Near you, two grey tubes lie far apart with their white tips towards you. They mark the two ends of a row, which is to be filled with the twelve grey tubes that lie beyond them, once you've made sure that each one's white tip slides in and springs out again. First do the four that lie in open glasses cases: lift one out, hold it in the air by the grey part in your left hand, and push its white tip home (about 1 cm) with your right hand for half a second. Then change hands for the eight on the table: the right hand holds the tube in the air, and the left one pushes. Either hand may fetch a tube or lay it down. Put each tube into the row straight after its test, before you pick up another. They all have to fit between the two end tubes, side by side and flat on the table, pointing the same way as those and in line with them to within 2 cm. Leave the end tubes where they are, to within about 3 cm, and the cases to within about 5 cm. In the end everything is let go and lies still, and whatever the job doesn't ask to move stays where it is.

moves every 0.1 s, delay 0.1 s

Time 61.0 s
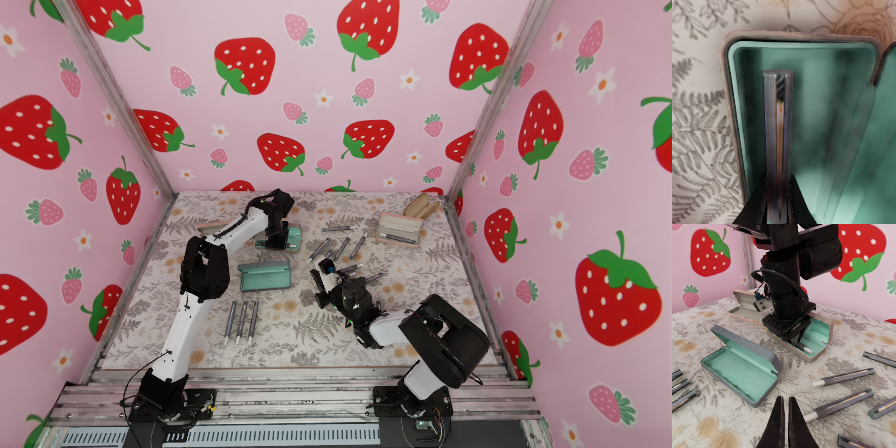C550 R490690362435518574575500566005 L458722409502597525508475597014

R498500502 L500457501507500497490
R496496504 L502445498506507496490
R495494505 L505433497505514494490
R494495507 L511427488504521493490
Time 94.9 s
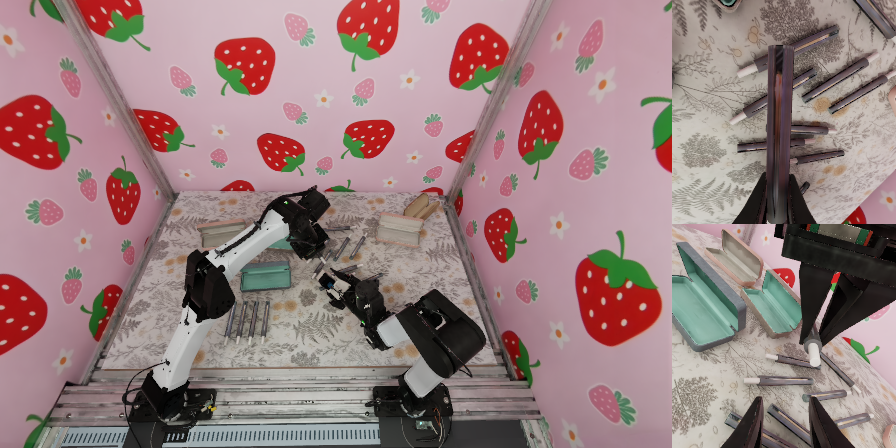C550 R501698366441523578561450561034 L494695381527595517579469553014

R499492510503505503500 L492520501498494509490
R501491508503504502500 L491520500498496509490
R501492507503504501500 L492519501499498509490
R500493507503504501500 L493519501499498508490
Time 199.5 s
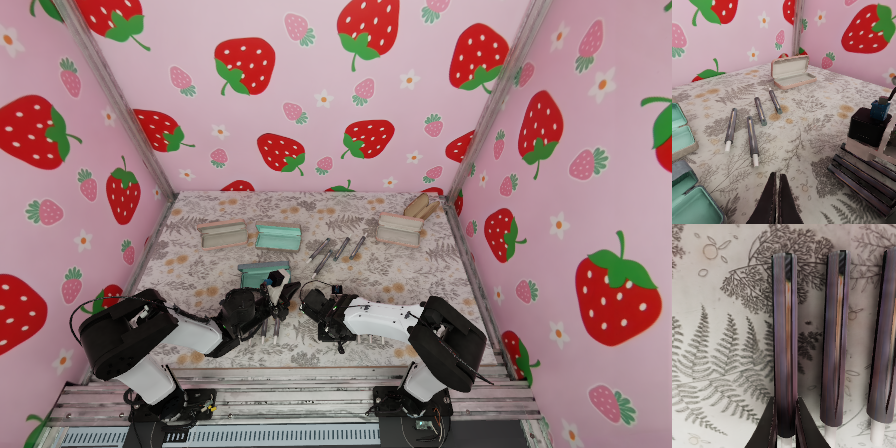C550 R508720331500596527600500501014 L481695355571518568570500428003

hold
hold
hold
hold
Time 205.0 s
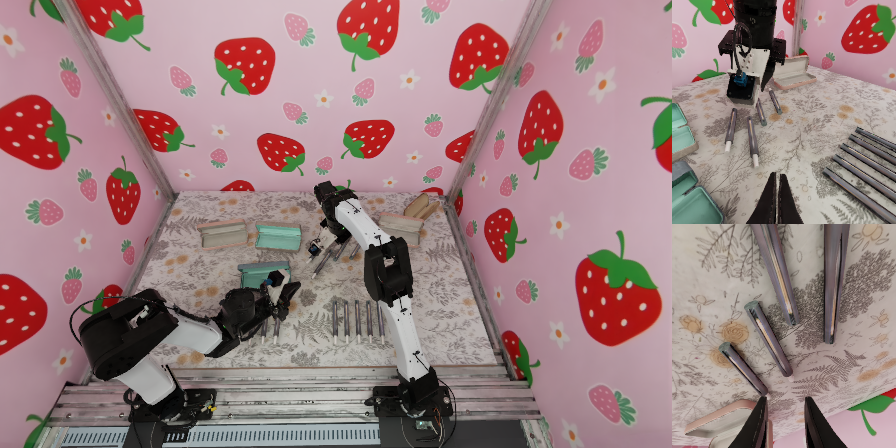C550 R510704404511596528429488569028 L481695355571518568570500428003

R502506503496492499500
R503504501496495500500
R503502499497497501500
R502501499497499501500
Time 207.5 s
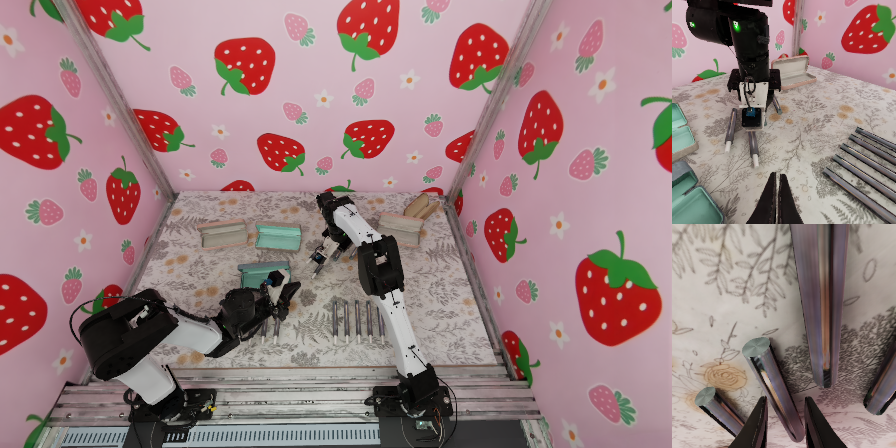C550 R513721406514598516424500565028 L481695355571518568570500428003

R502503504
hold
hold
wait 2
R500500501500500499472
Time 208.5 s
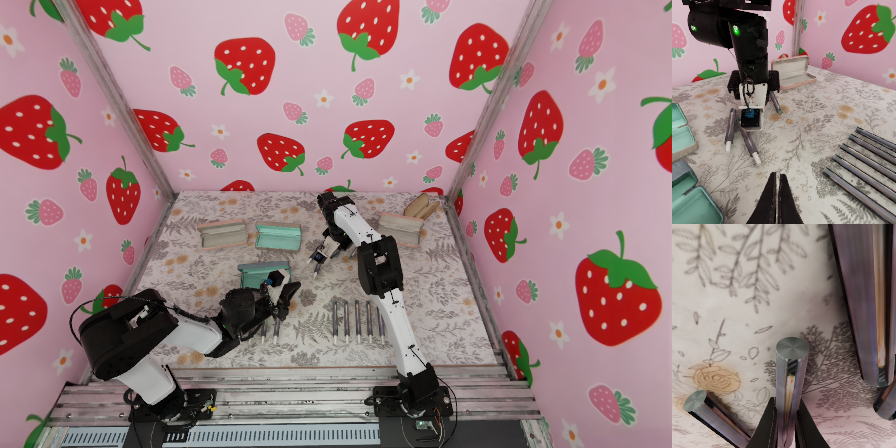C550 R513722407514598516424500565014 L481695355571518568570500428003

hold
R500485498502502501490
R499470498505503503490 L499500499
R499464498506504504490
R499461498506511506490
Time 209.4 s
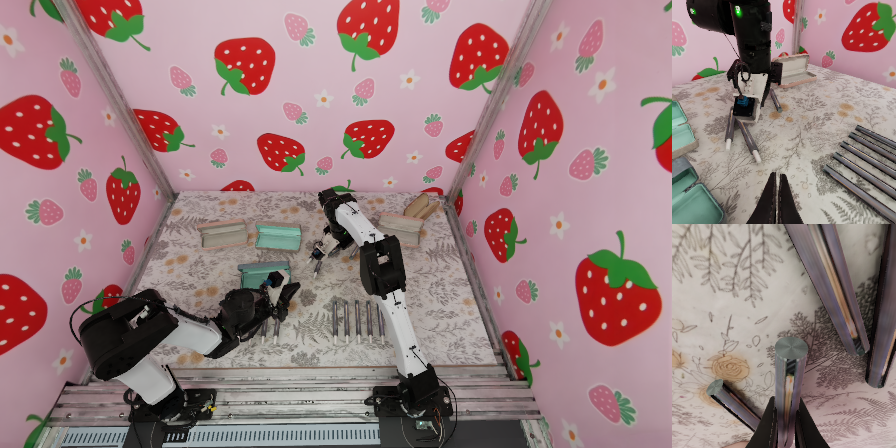C550 R513718405511598515435496576014 L481696354571518568570500428003

R495464496504529513490 L501497500
R494464496504530513490 L501497501
R494464496504530513490 L502498501
R494466495504530512490 L502498502
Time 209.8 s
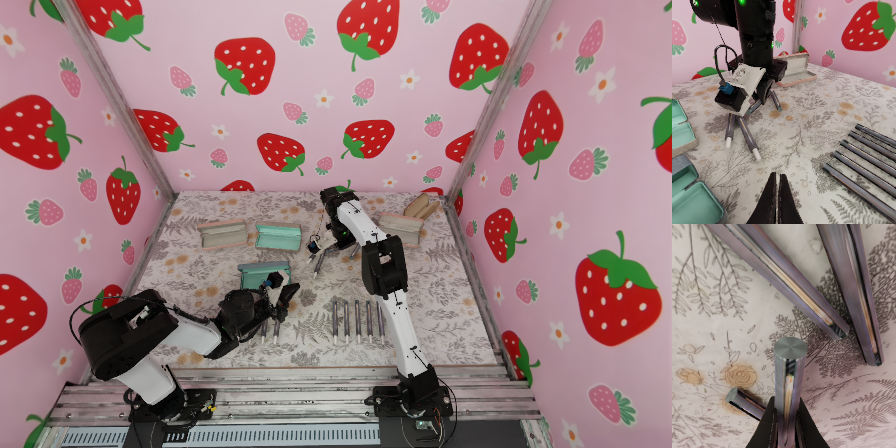C550 R512716403507599512457492590014 L480696354571518568570500428003

R493468494503530512490 L502499502500500500500
R493470492502530512490 L502500502
R494474489501530512490 L503500503
R495476488500531512490 L503500503
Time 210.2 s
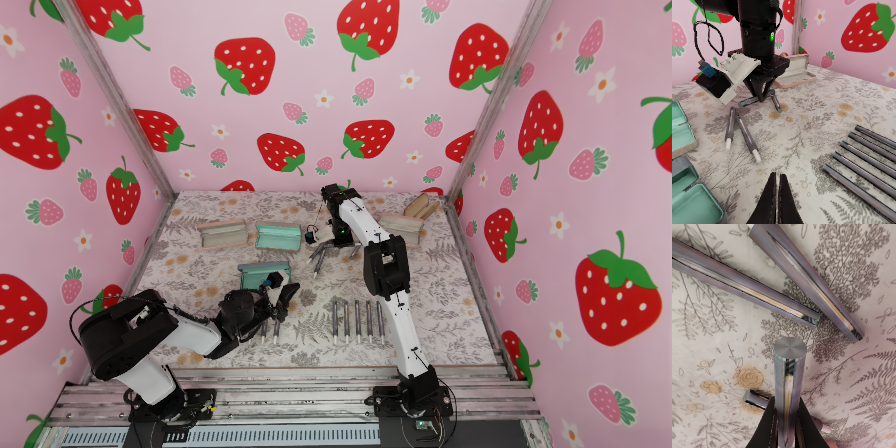C550 R511712402502599511483489598013 L481695354571518568569500428003

R494476489500531512490 L504500504
R493475493501531512490 L504500504
R492476493501531512490 L504501504
R492476493500530512490 L504502504499500501500
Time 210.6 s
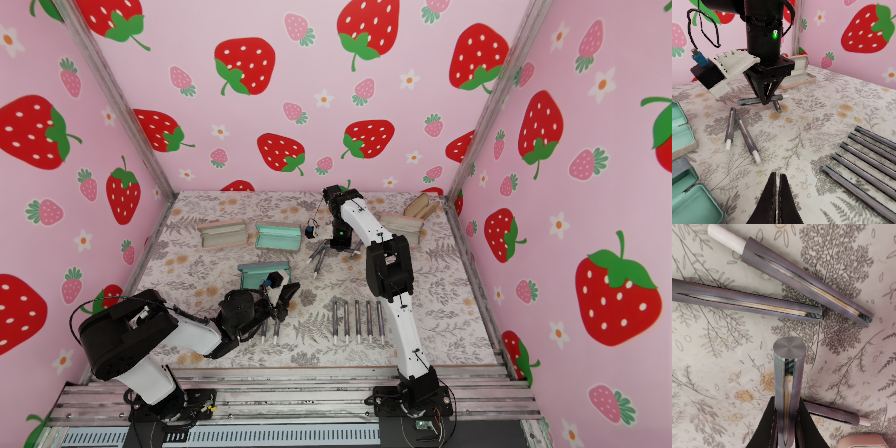C550 R510710397497600506515494599013 L481695354571518568569500428003

R492477493500530512490 L504502505
R491477494500530511490 L505502505
R491477493500531511490 L505504504
R491477494500531511490 L504506504498501502500
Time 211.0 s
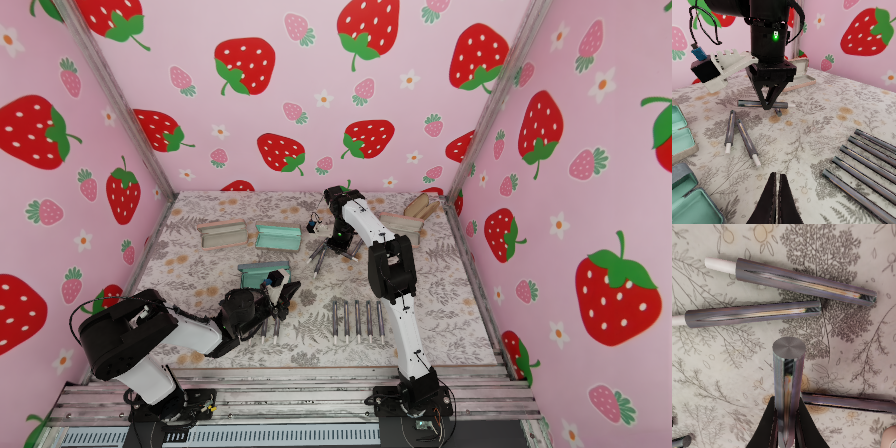C550 R509710395493600504538499593013 L481694355571516569569500428003

R491477493499531511490 L504507504498501503500
R490477494499530511490 L504508504497501503500
R490478494499530511490 L504508504497500503500
R490479493498530511490 L504509504498500503500
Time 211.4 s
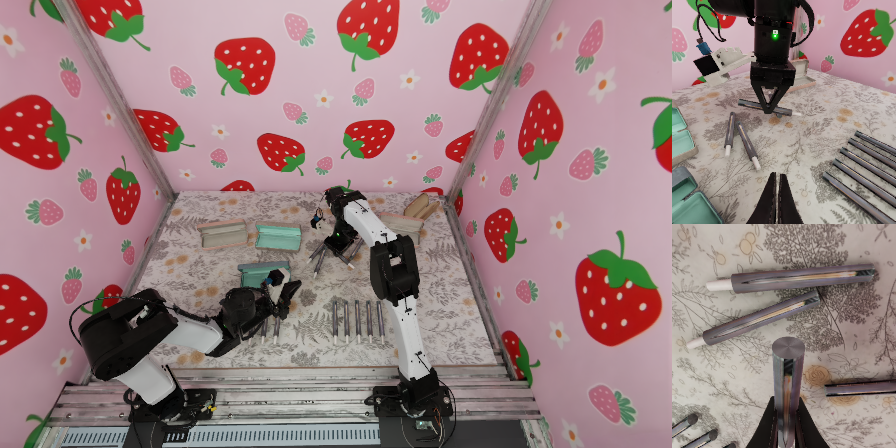C550 R508709391488599501562507578013 L482694355571516569569500428003

R490478494498530511490 L504509504498500502500
R490478495498530510490 L504508504498500502500
R490478495498530510490 L504508504498500502500
R491478494497530510490 L504506505
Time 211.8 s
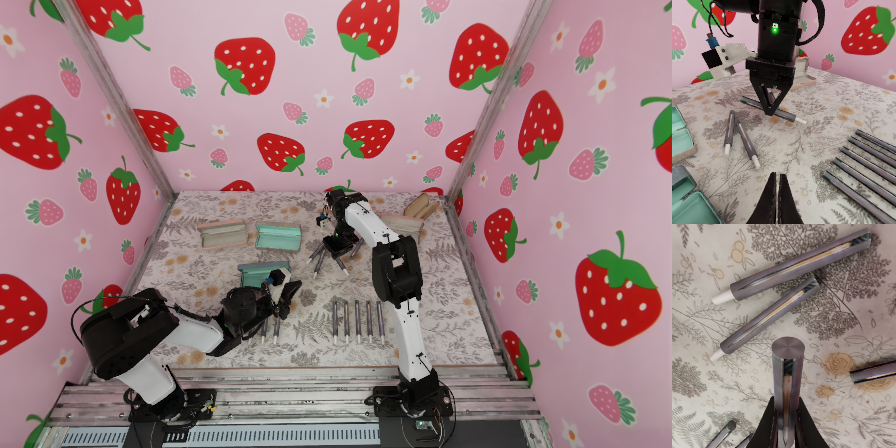C550 R507708388483599498580515558013 L482694356571517568569500428003

R490478494497530510490 L504507505
R490478494497530509490 L504508505
R490478495496530509490 L504509504498501502500
R490479495496530509490 L504508504498501502500
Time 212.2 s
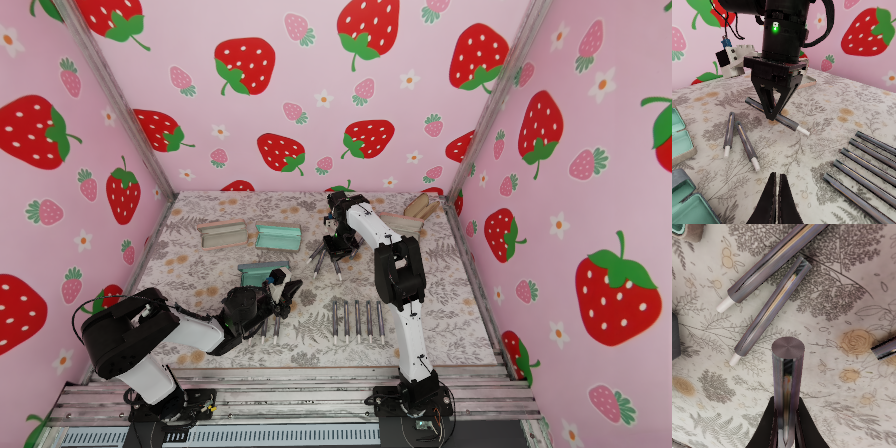C550 R506707385478597495592522533013 L482694356571517568569500428003

R490479494495529509490 L505508505
R491479493495529509490 L505507505
R490479494495529508490 L504507504
R491479494494529508490 L503506502
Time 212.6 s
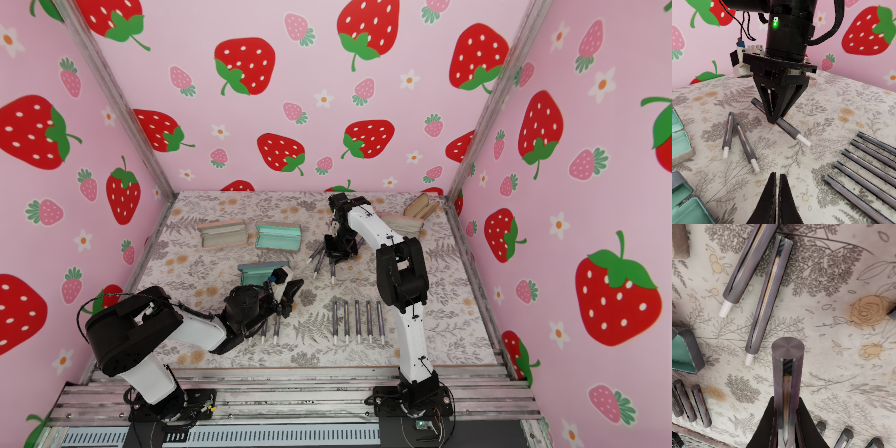C550 R504707382473596493596527505013 L483695357571517568569500428003

R490479495494529508490 L503506502
R490480494494529508490 L503507503
R491480493493529507490 L503508503
R491480493493529507490 L503507502
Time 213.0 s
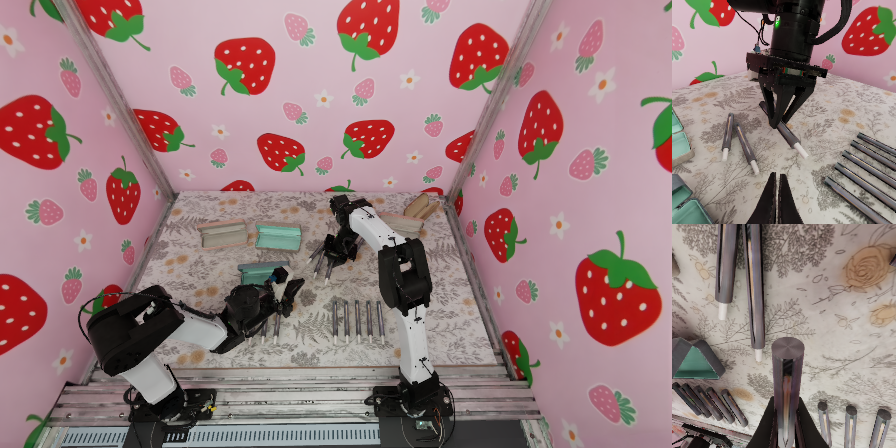C550 R503706379468594491593529477013 L484695357571517568569500428003

R490480494493528507490 L503506501
R492481497496521506490 L503505501
R491481497496519506490 L503505501
R491481497496520506490 L503505501
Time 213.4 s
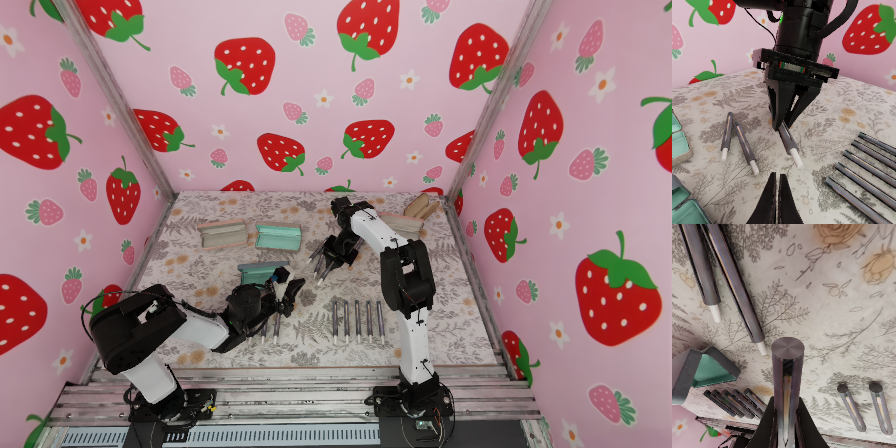C550 R502705376464593489584527453013 L484695358571518568569500428003

R493481496496518505490 L502505501
R493481495496519505490 L502505501
R492481495495520505490 L502504500
R493482495496517505490 L501502501
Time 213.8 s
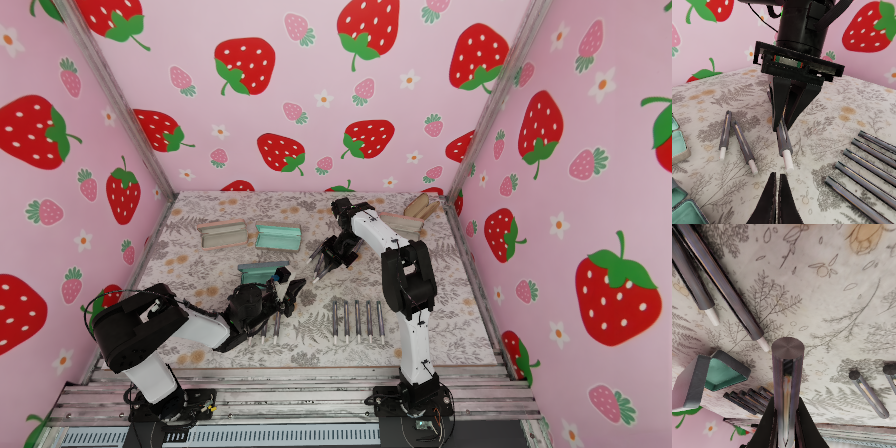C550 R501705374461591488574524437013 L485696358571519568569500428003

R493482498499512505490
R494483500501507504490
R494484501503504504490
R495484501504502504490
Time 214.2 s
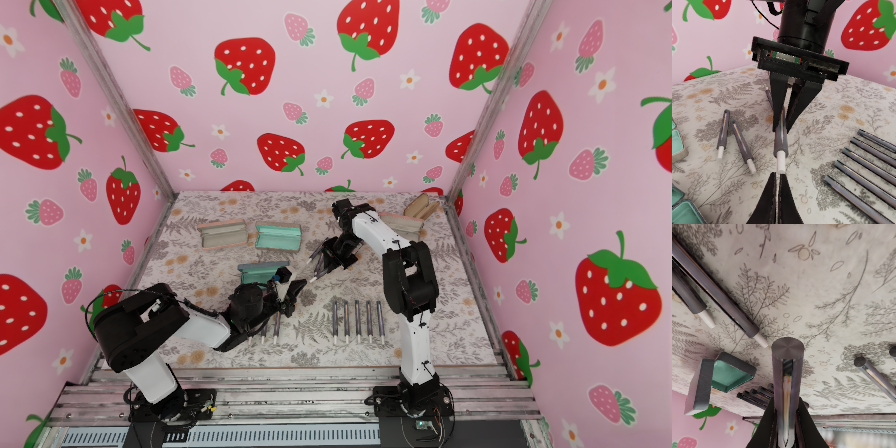C550 R501704373458590488567521428013 L485696358571519567569500427003

R495484501504502504490
R496486501504501503490
R497491501503500502490
R499498500
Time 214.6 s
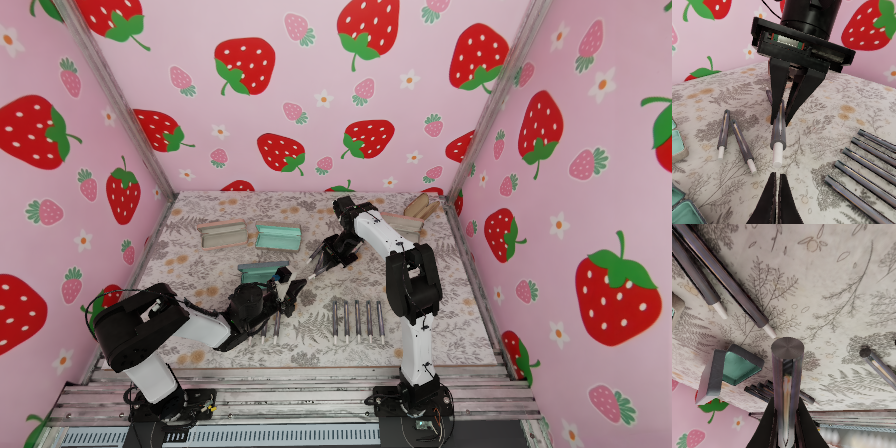C550 R500700374456589492564525428013 L485696358571519567569500427003

R500502500
R500502500
R500502500
hold
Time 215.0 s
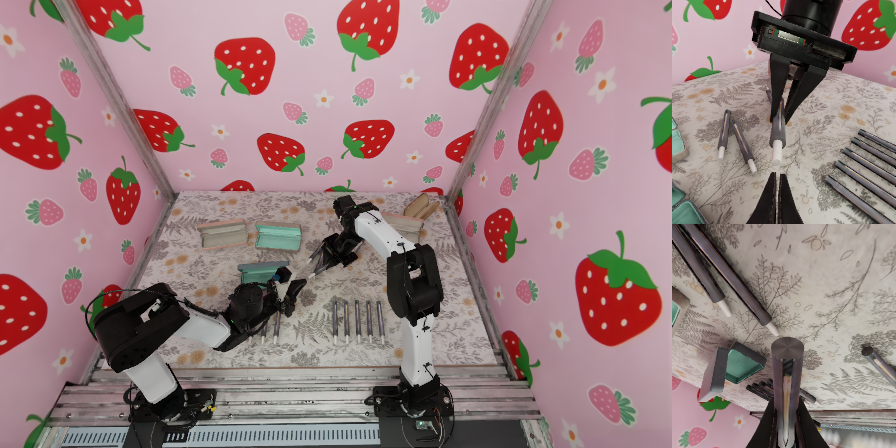C550 R500700374455589492564526428013 L485696358571519567569500427003

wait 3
L501500502
L502501505500499500500
L504501506
L505501506
L505501506
L505502506
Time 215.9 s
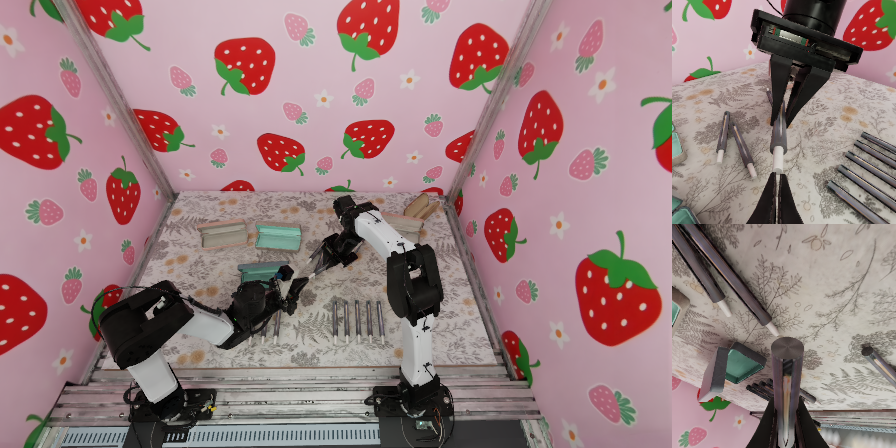C550 R500700374455589492564526428013 L487697360571519568569500427003

L508503508
L510503510
R498500498 L511502511
R497500497 L509502510
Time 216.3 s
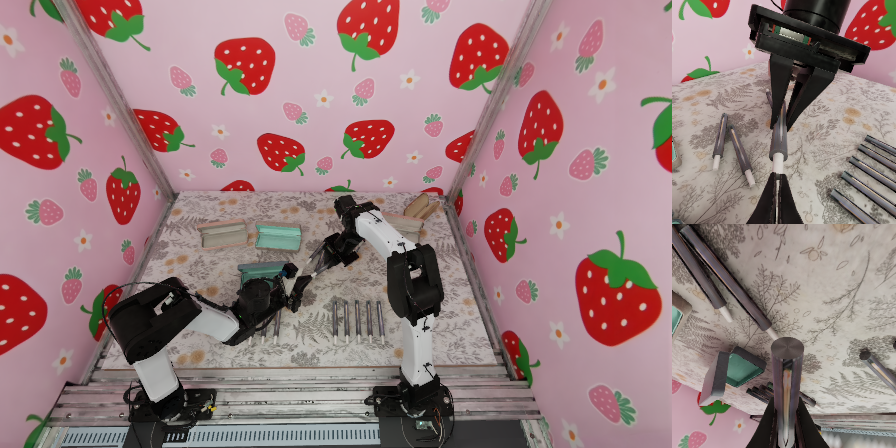C550 R501700375457590494564526427013 L489698362571520568569500428003

R495500495498499502490 L508501508
R494499494497499502490 L508501508
R494499493497499502490 L509501508
R493499492496498503490 L510500508
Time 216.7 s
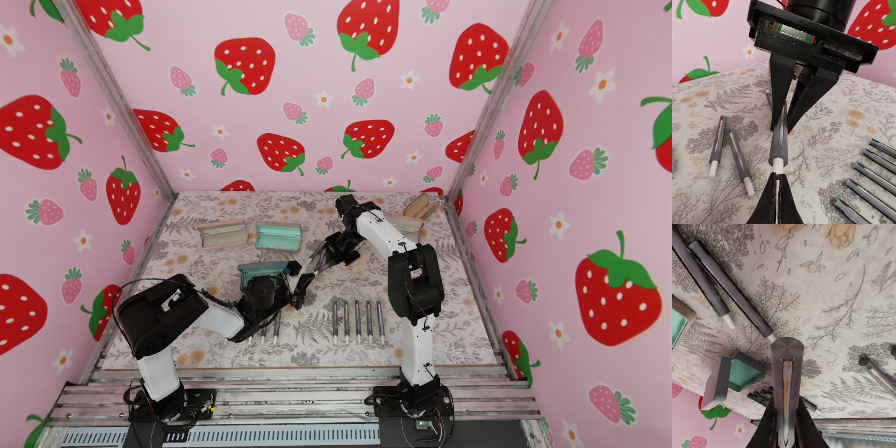C550 R502700376458591496563526427013 L491699365571520568569500428003

R491498491496498503490 L509499507
R489497489496498504490 L507498505
R488496488496497504490 L506497504
R487495487495497504490 L506496504
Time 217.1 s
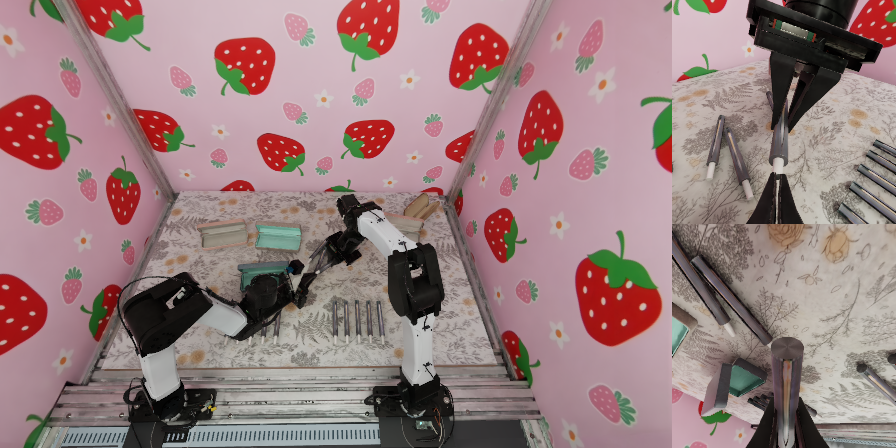C550 R503701377459591497563526427013 L492700366571521568569500428003

R487495487495497504490 L506496503
R487495487495497505490 L505496503
R487495487495497505490 L505495503
R487495486495497505490 L505495503
R487495486495497505490 L505495503
R487494486495497505490 L505495503
R487495486495497505490 L505495503
R487495486495497505490 L505495503
R487495486495497505490 L505495503
R487495486495497505490 L505495503
R487494486495497505490 L495492493
R487494486495497505490 L484490482
R487494486495497505490 L474488472
R491495490496498504490 L477489475
R499497497 L484492483
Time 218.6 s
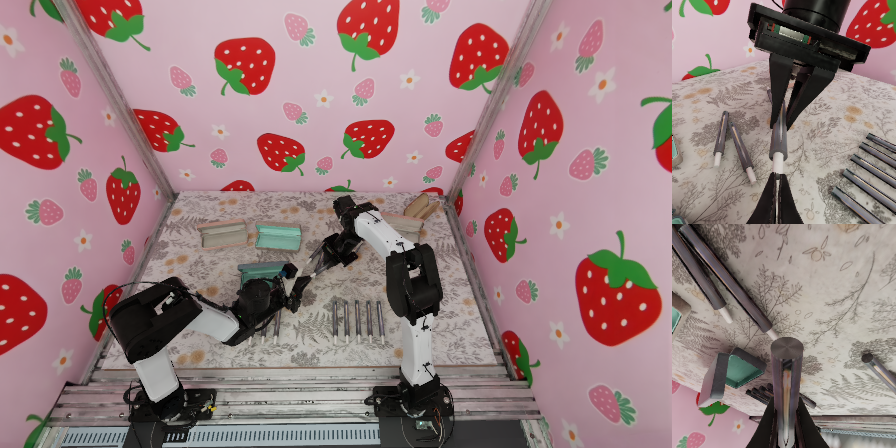C550 R499701374455589492565526428013 L487698361571520568569500428003

R507499504 L490496489
R509500507502502497490 L489498489
R508501508503502497490 L488497489
R508501512505502496490 L487495490
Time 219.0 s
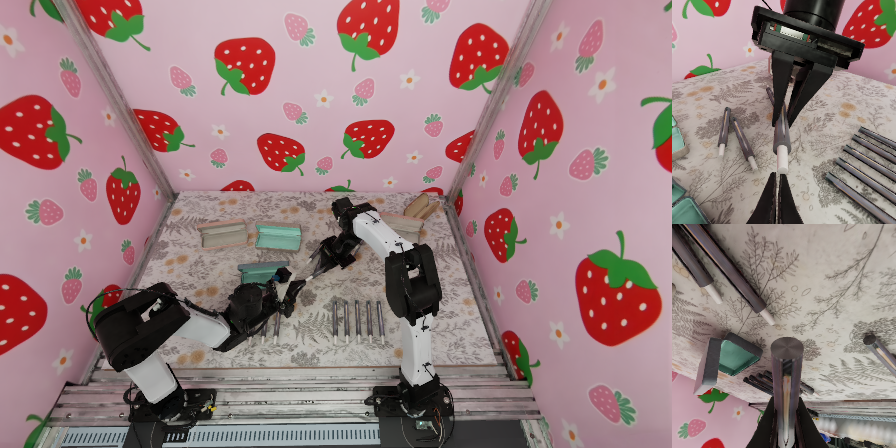C550 R498700371453587487565524428013 L484698358571520567569500427003

R507505501507494494490 L486493492
R505509489507487491490 L485494493
R504512478507480489490 L485495494
R504514468505477488490 L486496493
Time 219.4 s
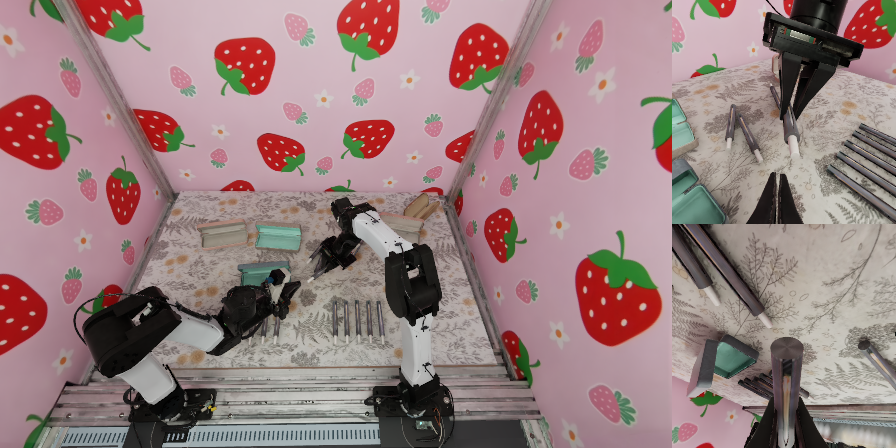C550 R498701370456589487569524432013 L480697356570520568570500428003

R505513463505475488490 L486496493
R508511464505475488490 L486497493501501499500
R509509465506475489490 L486497494
R508509466506474489490 L487497494
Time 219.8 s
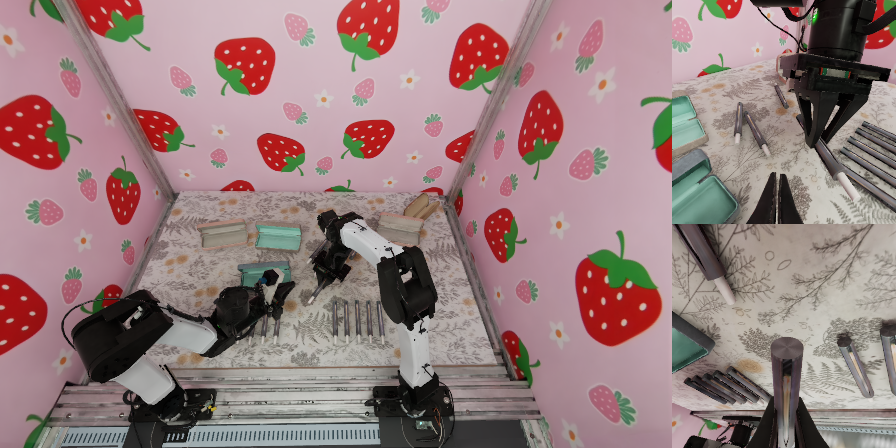C550 R497706359469593479586518452013 L476697356570520569570500429003

R509511466506474489490 L488494494
R509512468506474488490 L488492493502501498500
R509515470506475488490 L488492493502501498500
R510516475506476489490 L488493494502501498500
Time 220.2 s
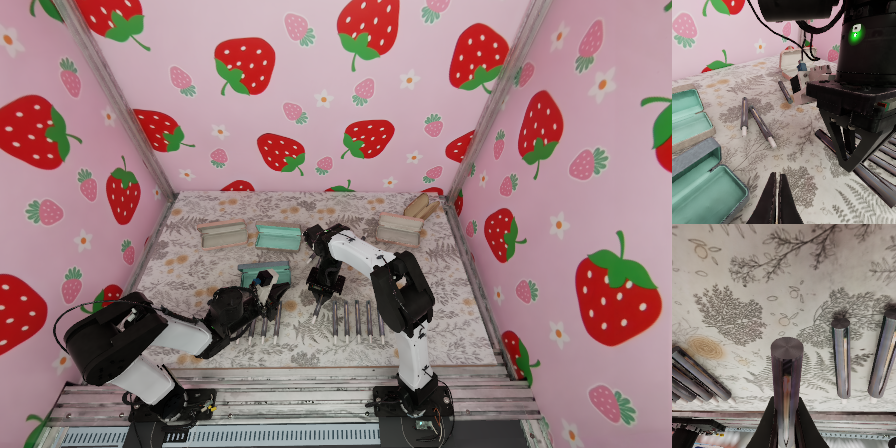C550 R496710347483595475597511476013 L472697355570521569570500429003

R510512483506482491490 L491494495502502498500
R510513493506488494490 L494495494
R508514500506492496490 L496494494502502499500
R508516501505494497490 L496493494502501498500
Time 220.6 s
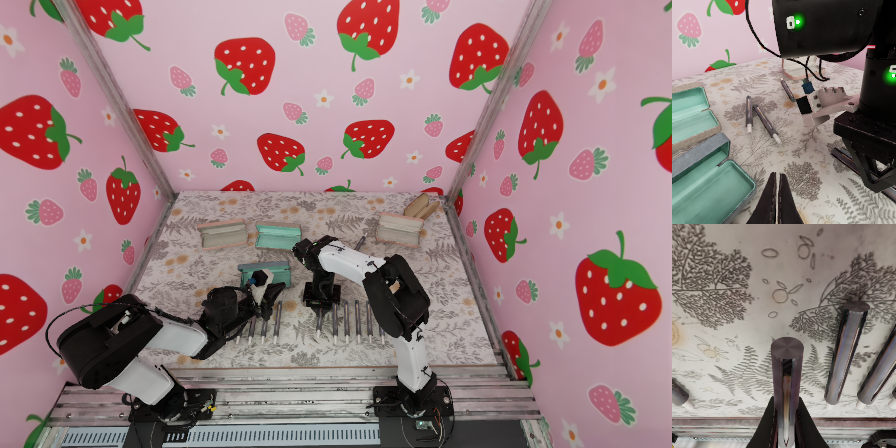C550 R496715341495596474600504494013 L470697355570521568570499429003

R506515501505495497490 L496493494
R505515500504496497490 L495495495
R505515500504496497490 L495495495
R506515500503497496490 L496495495
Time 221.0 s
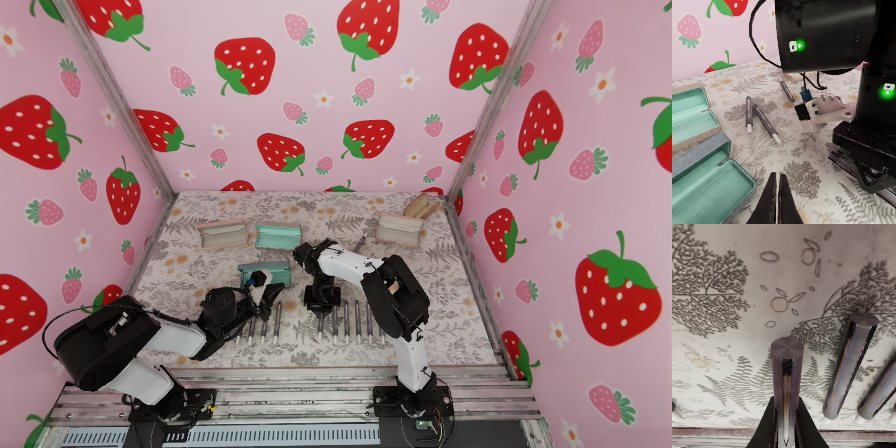C550 R496717340495597476600504497013 L469697355570520568570499429003

R506516499503497496490 L496495495
R506516499502497496490 L496495495
R507515499501497496490 L497494495
R507513499501498495490 L497494495
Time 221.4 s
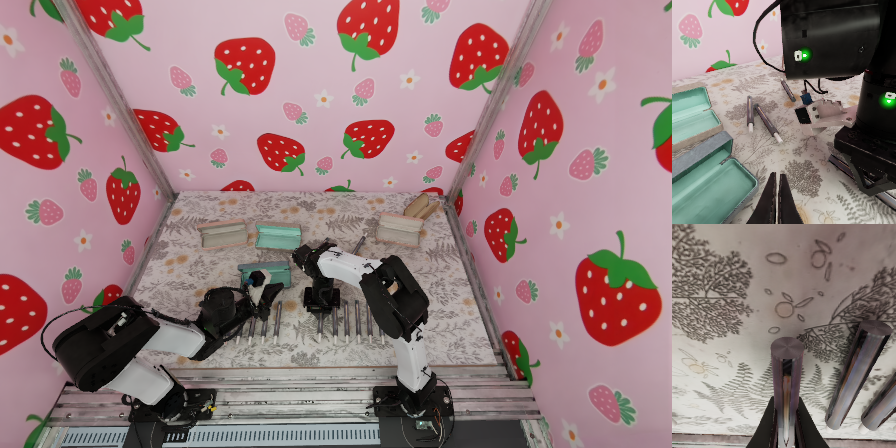C550 R496719340495597477600505499013 L469697355570520569570499429003

R508511499501498496490 L498494495
R508510499501498496490 L498495495
R508510499501499496490 L499496496
R508510499501499496490 L499497498
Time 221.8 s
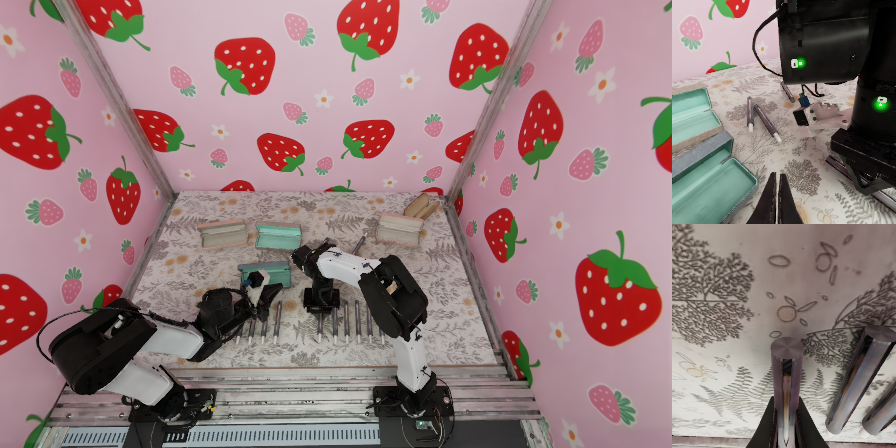C550 R496720340496597477600504500013 L468696354570520568570499428003

R507508499501499496490 L500497499
R504505500501499497490 L500497500
R502502500
hold
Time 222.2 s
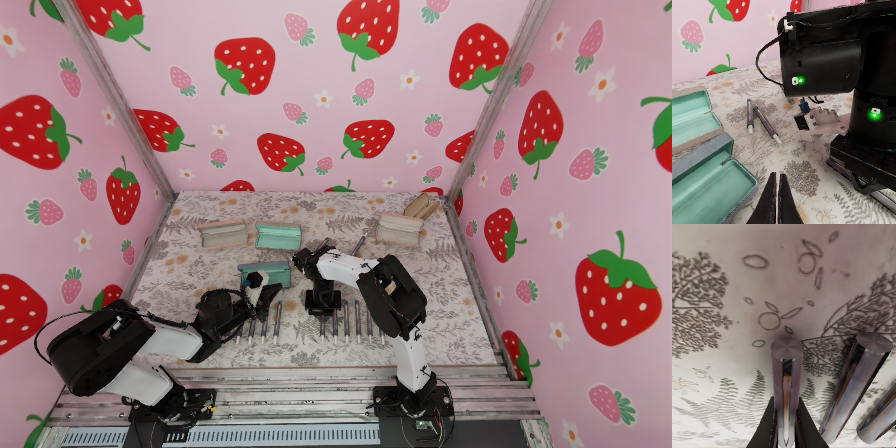C550 R498722340499598478600501501013 L468695354571518568570499428003

hold
hold
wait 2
R500500500500500500517
R500500500500500500517
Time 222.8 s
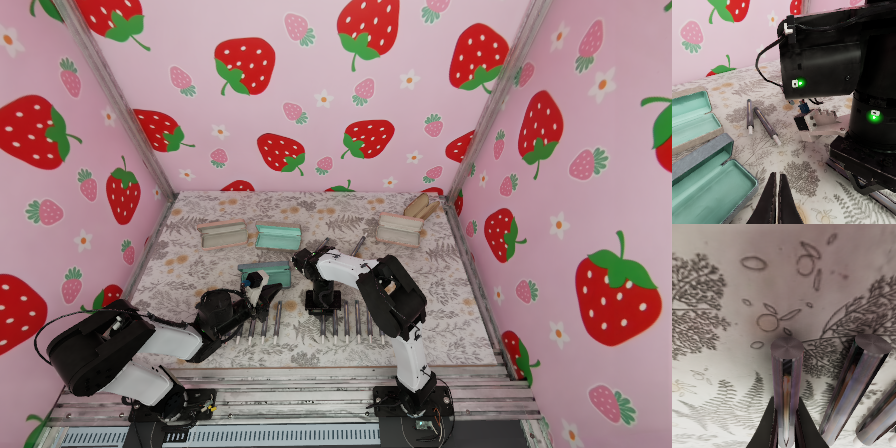C550 R498722340500598478600500501014 L468695354571518568570499428003

R500500500500500500514
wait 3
R499479503505501504500
R499459505510503509500
R498447520512508508500
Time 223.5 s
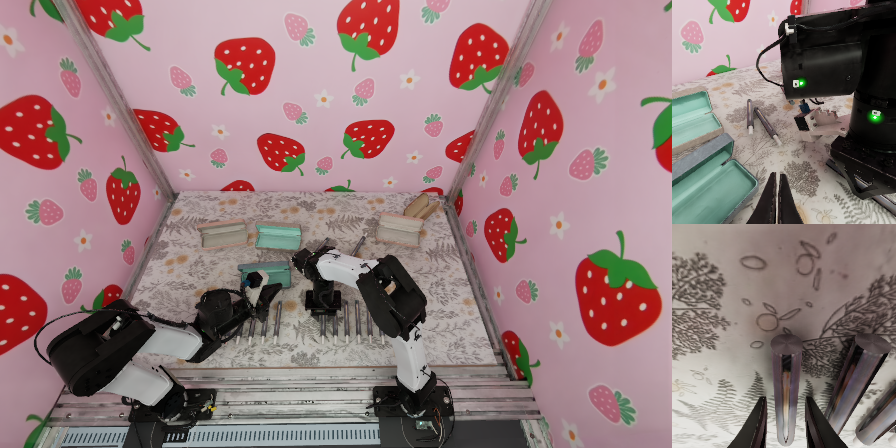C550 R498720340499598480600502501028 L468695354571518568570499428003

R496441535512514506500
R495457546509517503500
R499474551507519500500
R503490544504518498500
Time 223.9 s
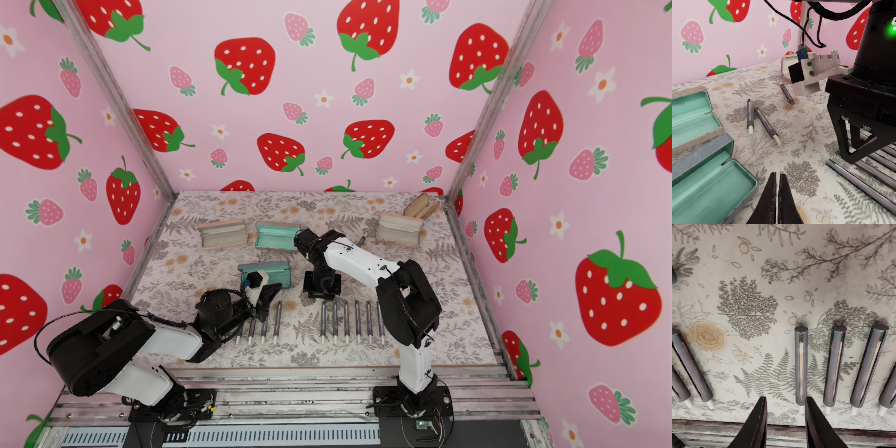C550 R495705350489599492599510493028 L468695354571518568570499428003

R503497542502517497500
R502495544504517498500
R500492546505516499500
R501492547506517500500
